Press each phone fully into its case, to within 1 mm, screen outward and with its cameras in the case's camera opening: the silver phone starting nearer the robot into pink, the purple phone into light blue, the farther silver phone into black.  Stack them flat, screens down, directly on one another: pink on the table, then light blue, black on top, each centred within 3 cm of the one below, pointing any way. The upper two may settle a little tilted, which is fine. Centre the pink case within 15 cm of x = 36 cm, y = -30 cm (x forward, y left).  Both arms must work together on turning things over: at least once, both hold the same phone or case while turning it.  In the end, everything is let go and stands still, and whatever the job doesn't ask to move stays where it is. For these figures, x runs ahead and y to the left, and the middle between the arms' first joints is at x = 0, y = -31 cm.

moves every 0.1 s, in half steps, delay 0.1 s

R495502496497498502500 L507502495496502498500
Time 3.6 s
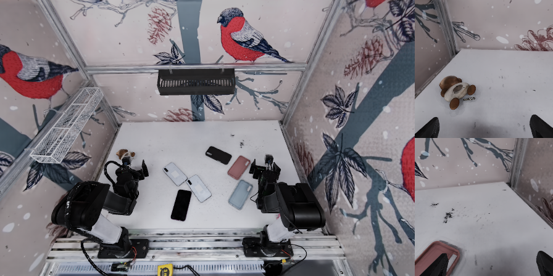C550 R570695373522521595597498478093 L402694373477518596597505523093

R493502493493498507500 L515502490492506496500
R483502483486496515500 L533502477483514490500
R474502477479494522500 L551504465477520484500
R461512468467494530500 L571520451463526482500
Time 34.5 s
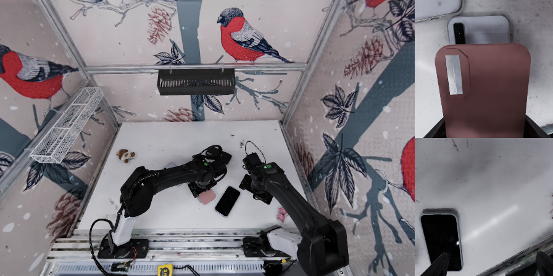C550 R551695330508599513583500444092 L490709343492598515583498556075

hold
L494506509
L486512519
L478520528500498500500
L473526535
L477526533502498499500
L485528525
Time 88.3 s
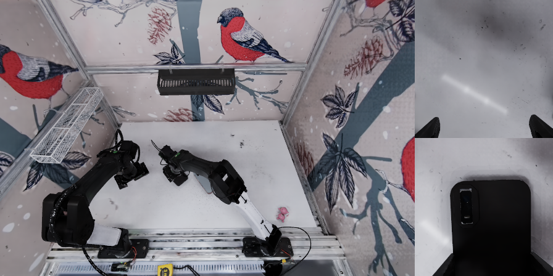C550 R452717370476593526573500568075 L410697350493599515582497558092

R579414467502506503500
R610416455503508505500
R630420452507510510500
R625422460513512515500
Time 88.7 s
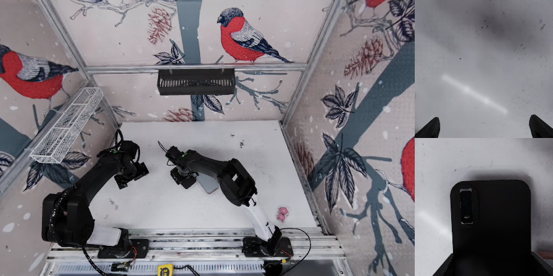C550 R468713362482596522575499566075 L410697350493599515582497558092

R624432461514512517500
R621440460516510516500
R597452474515508514500
R575462485515506514500
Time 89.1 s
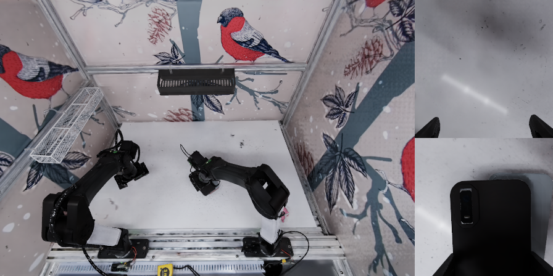C550 R493709352483596524580499560075 L410697350493599515582497558092

R531470506514500513500
R505478514511496512500
R486474519510494510500
R483472514510494510500
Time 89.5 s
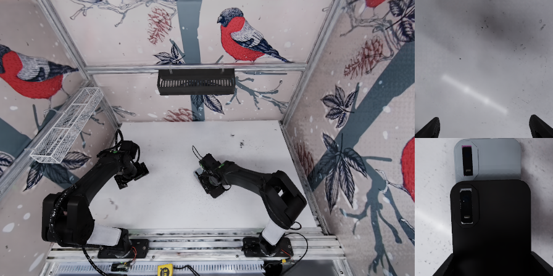C550 R502709350482595527582499557075 L410697350493599515582497558092

R485474510507494507500
R487474506506496508500
R487474506505496507500
R487474506505496507500
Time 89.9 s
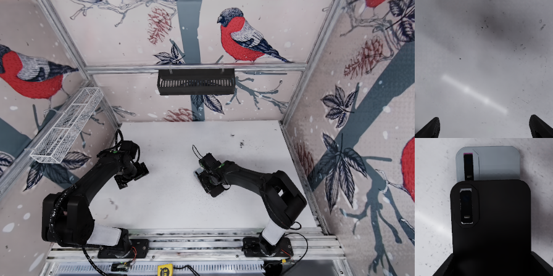C550 R501709351481594528582499557075 L410697350493599515582497558092

R490476507505496507500
R490476507506496505500
R491476508506498505500
R493482507505500504500
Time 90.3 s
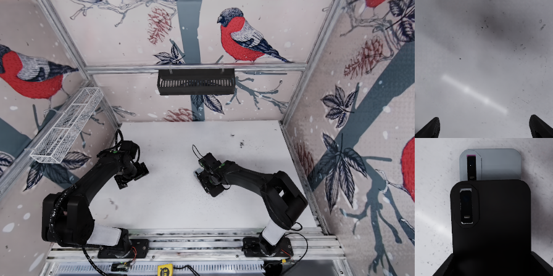C550 R501708351480594529581499559075 L410697350493599515582497558092

R495488506
R496494505
hold
hold
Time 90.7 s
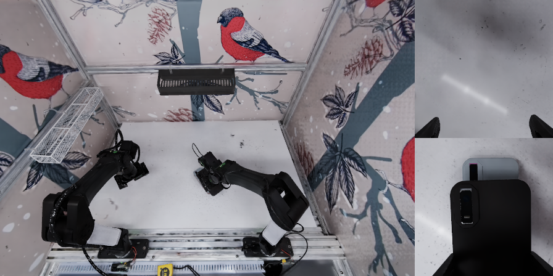C550 R500706352478593530581500559075 L410697350493599515582497558092

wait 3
R492506510
R486512522
R477520538498504501500
R473534545
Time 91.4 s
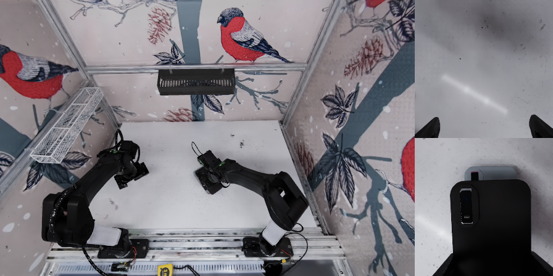C550 R498704354477592532581500559075 L410697350493599515582497558092

R482542537495504496500
R487538526
R495534513
R498530508
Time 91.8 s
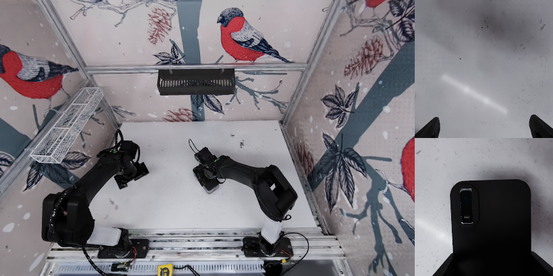C550 R495708359478592531582500558075 L410697350493599515582497558092

R502530503
R504532502
R504532499
R506532498
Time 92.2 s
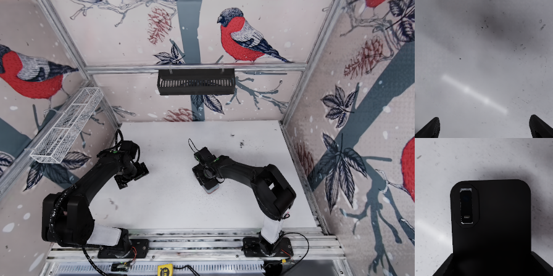C550 R494708360477592532582500558075 L410697350493599515582497558092

R507532495495502496514
R508532494495502496513
R508532494494502495509
R512536489491502494500
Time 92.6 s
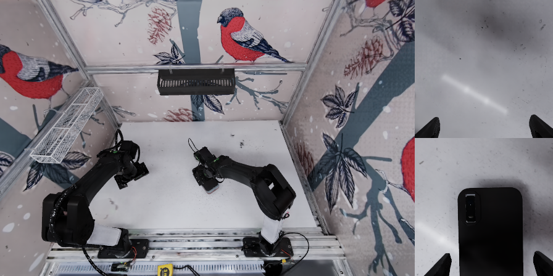C550 R493707361476591534582500558087 L410697350493599515582497558092

R514536488491502494500
R514530488491502494500
R512512489494502495500
R507492493
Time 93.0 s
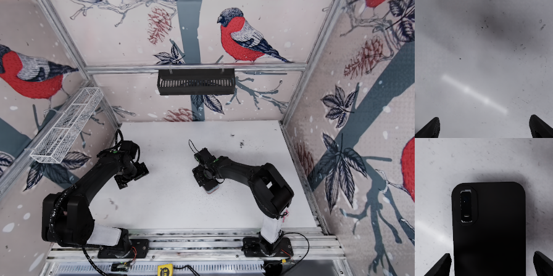C550 R494711361478592532582500557087 L410697350493599515582497558092

R511466488
R514442481
R526414467500500500506
R536392453502500503506
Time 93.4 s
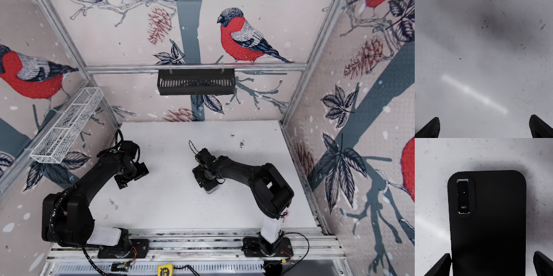C550 R496710359480594529582500557088 L410697350493599515582497558092

R540398448
R541424447
R533466456
R523494467494498495500
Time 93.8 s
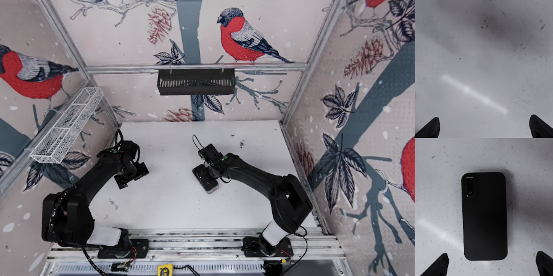C550 R500695354477591533583501556092 L410697350493599515582497558092

R516500477494498495500
R510496483
R507492485
R506492488
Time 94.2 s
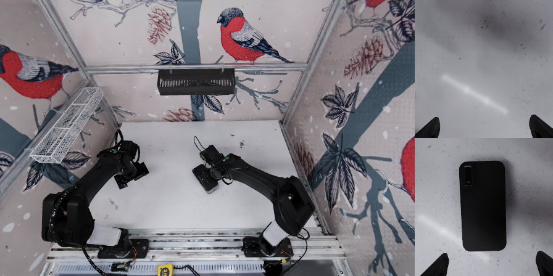C550 R502695352479593531583500556092 L410697350493599515582497558092

R505490489
R503492493
R502494496
hold
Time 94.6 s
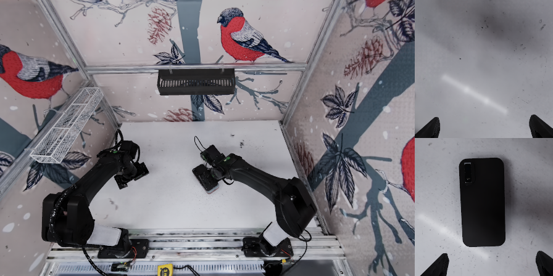C550 R503694351479593531583500556092 L410697350493599515582497558092

hold
hold
hold
hold
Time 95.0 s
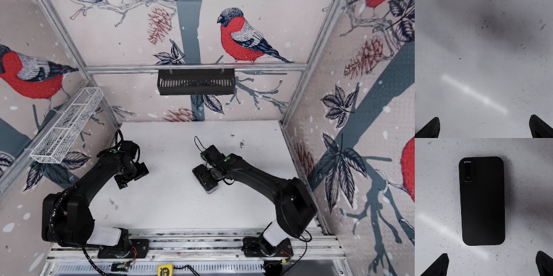C550 R503694351479593530583500556092 L410697350493599515582497558092

hold
hold
hold
hold
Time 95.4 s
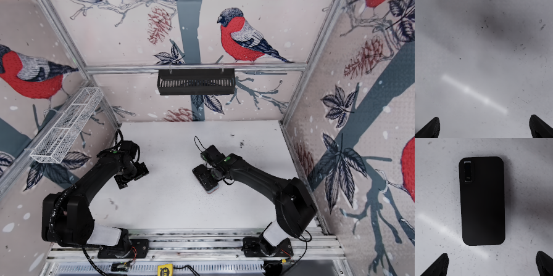C550 R503694351479593530583500556092 L410697350493599515582497558092

hold
hold
hold
hold
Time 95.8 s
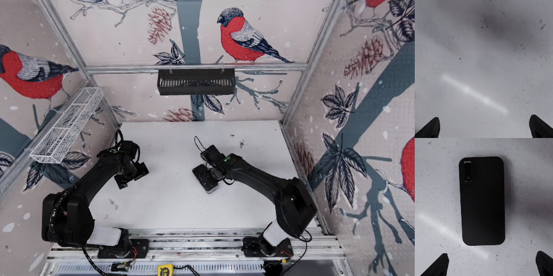C550 R503694351479593530583500556092 L410697350493599515582497558092

hold
hold
hold
hold
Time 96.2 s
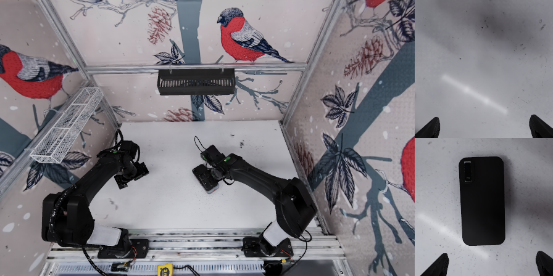C550 R503694351479593530583500556092 L410697350493599515582497558092

done
